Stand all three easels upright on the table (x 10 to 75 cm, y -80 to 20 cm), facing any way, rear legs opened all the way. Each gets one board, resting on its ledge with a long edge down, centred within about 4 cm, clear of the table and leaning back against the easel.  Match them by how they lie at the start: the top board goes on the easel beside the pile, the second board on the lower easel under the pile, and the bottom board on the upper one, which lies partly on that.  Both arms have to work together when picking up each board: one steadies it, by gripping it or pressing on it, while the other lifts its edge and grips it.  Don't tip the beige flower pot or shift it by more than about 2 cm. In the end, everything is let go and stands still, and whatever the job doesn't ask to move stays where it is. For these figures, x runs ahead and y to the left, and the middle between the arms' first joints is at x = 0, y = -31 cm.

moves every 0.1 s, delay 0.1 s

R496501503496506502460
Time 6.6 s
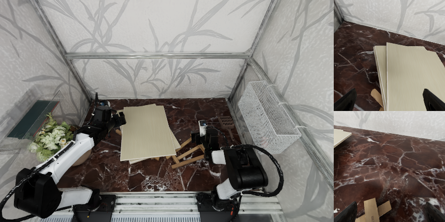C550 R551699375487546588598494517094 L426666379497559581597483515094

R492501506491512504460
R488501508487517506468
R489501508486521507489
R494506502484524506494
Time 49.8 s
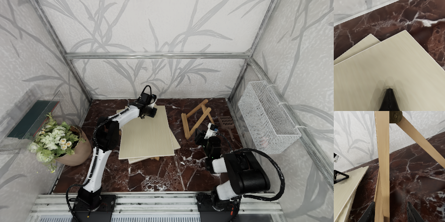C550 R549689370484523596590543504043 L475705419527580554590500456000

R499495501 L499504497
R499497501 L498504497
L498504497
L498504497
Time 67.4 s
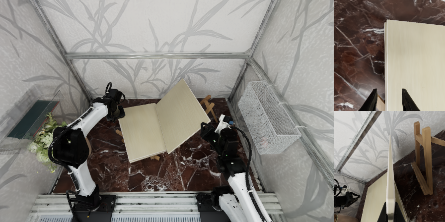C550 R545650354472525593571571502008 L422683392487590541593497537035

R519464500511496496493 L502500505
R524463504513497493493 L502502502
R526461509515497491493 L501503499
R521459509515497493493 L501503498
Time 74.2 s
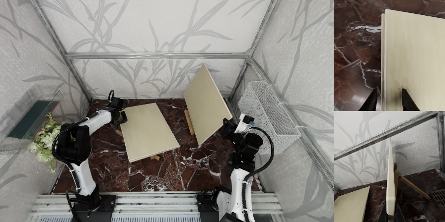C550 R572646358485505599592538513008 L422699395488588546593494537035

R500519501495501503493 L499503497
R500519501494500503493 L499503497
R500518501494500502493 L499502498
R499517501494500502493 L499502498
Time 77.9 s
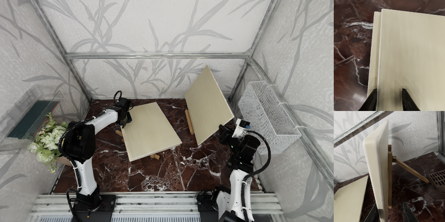C550 R572659356483519597590544507032 L427701396482588544591499541035

R506476468507501502500 L521500505501503493500
R516477467505508504500 L521500505502503493500
R510486475503512508500 L520500505502503494500
R500492482502514511500 L517500504502503494500
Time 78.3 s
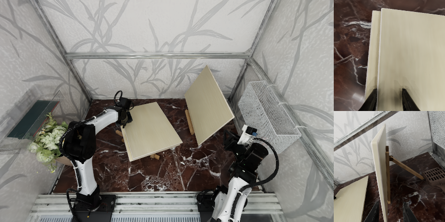C550 R576657346489517598589546502032 L429701396482588544591498541035

R483501493500511516500 L514500504501503495500
R479504499499511518500 L511500504501502496500
R481503504499512520500 L509499504501502496500
R486501505500515521500 L508499503501502497500
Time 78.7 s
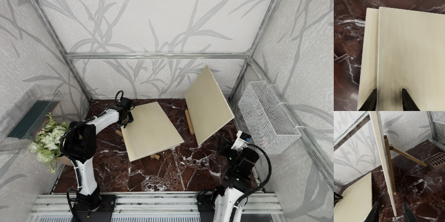C550 R567665343488524596582557496032 L431701396485588544592496540035

R487497507502516521500 L507499503501502497500
R486494509503515521500 L506499503501502498500
R497484509507514516500 L505499503
R497482510507514517500 L504499502
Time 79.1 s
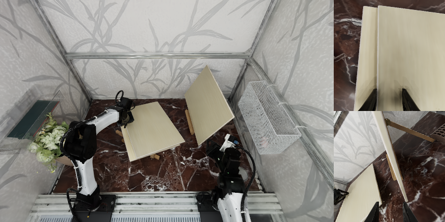C550 R555675343485535592573567487032 L432701396487589544592494539035

R492484512507513518500 L501499502
R486482512508510517500
R483485512507511518500 L498499501
R484483513507513519500 L498499501
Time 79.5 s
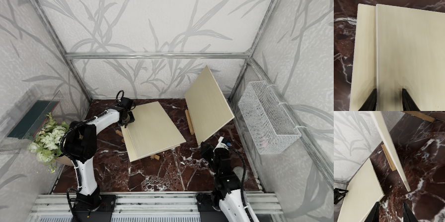C550 R549683342485543589567571477032 L433701396488589545592493538035

R481483514507512520500 L498499501
R480485514506515523500 L498499501
R478486514506518526500 L498499501
R477483514507518527500 L498499501
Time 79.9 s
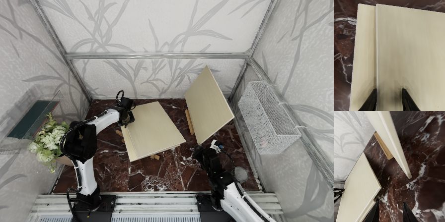C550 R541692341484551584562572468032 L433701396488589545592493538035

R477482514508520528500 L498499501
R479479514509520528500 L498499501
R479478514509519527500 L498499501
R482476515509518526500 L498499501
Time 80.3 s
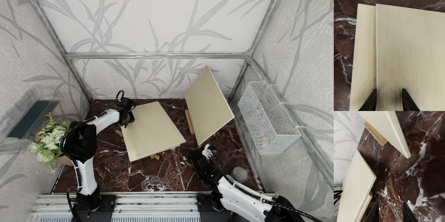C550 R533699339486557581553573457032 L433701396488589545592493538035

R486473516510516524500
R485469517512515524500
R485469517512513523500
R484471516511512521500
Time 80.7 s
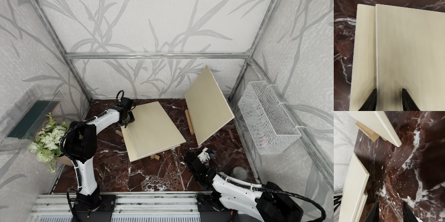C550 R530703338489558581544575452032 L433701397488589545592493538035

R485471515510511520500
R485471515510510520500
R484470516510510520500
R483470516510510520500
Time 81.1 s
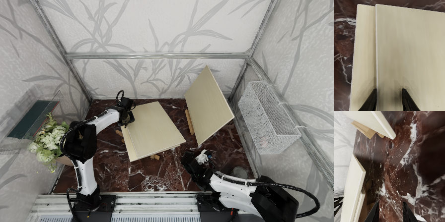C550 R528704338490559580540577449032 L433701397488589545592493537035

R484470516510509519500
R485467517511509518500
R486465518511509517500
R487465518511508517500
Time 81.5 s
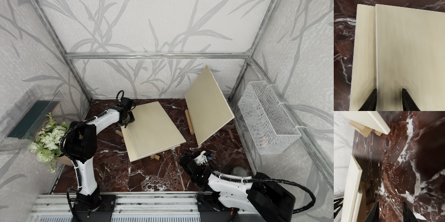C550 R527706337490559580537577448032 L433701397488589545592493537035

R487465518511507516500
R488466518511507516500
R488466518511507516500
R489469516510506514500
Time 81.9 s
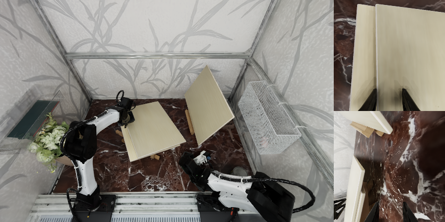C550 R526704338490557581534579449032 L433701397488589545592493537035

R492476512508505511500
R496485507505503507500
R498493503503501504500
R499498501
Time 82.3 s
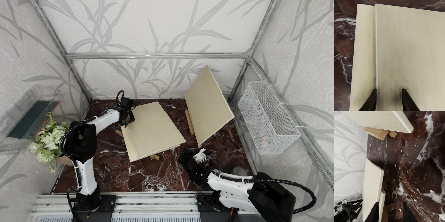C550 R524697342488549586523586454032 L433701397488589545592493537035

hold
R501503499
R501504498
R501504498
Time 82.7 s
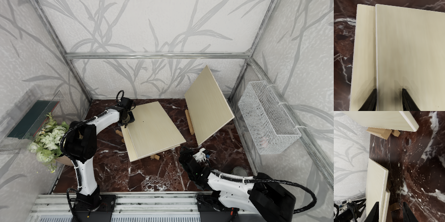C550 R524696342488548587521587455032 L433701397488589545592493537035

R501504498
R501504499
R501504498
R501504498
R501504498
R502504509503503498500
R502505520508506497500
R501503526511508497500
R502496528514509499500
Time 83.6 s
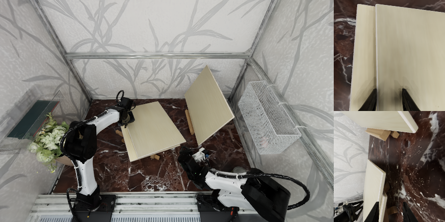C550 R524700344491548587525586455032 L433701397488589545592493537035

R499484522514506503500
R498480515512505505500
R498485516508503504500
R499494519505503502500
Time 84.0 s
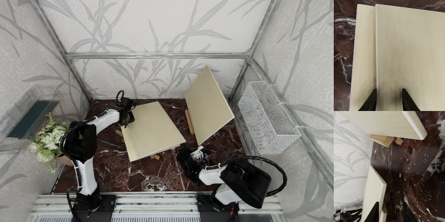C550 R524700350496540592524589462032 L433701397488589545592493537035

R499500524503502501500
R494499526504500502500
R490494520504498504500
R488491513504497504500
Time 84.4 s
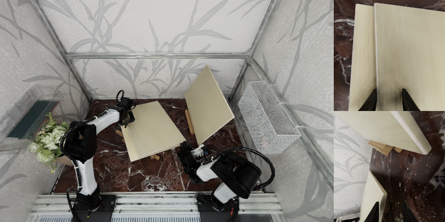C550 R527703355501540591525589460032 L433701397489588546592493537035

R489490508504497504500
R491491506503498504500 L500501498
R492493505502499503500
R493494504502499503500 L500501498
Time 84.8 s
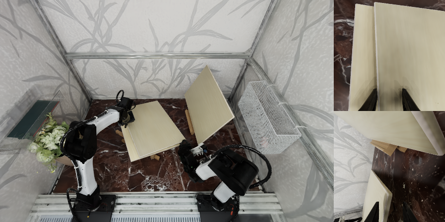C550 R526702356500539592524590462032 L433701397489588546592493537035

R495494504502499502475
R497495502501499501475
R498495501500500501487 L497487498
R498494501 L496472497
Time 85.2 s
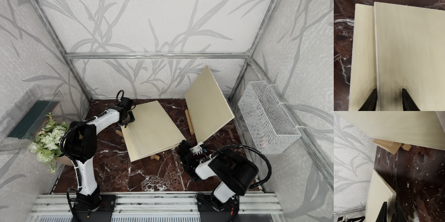C550 R525700357498537593522591464011 L433701397489588545592493537035

R499495500 L495461496
R499495500 L497452499
R501494490 L498455504506500499500
R503493481 L499459509509500498500
